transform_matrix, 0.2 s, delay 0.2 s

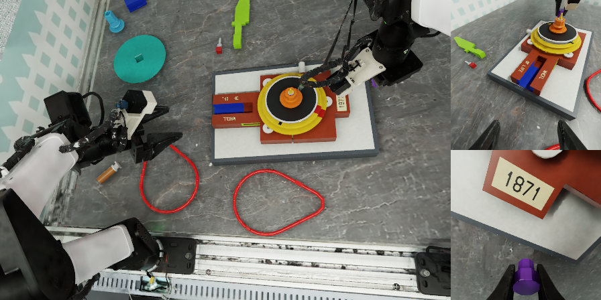R 361 -153 69, -1 0 -100, 87 50 -1, 23. L 254 259 110, 47 -74 -47, -85 -53 -2, 58. Camera -1 3 712, 31 21 -93, 7 -98 -20
right matrix: -0.495 0.869 -0.009 0.361 0.869 0.495 -0.002 -0.153 0.002 -0.009 -1.000 0.069; gripper: 0.023
left matrix: 0.233 -0.850 0.472 0.254 -0.411 -0.526 -0.745 0.259 0.881 -0.020 -0.472 0.110; gripper: 0.058

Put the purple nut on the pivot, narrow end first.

right matrix: -0.668 0.743 0.045 0.346 0.744 0.667 0.032 -0.103 -0.006 0.055 -0.998 0.110; gripper: 0.000
left matrix: 0.232 -0.851 0.472 0.254 -0.409 -0.525 -0.746 0.259 0.883 -0.020 -0.470 0.110; gripper: 0.059
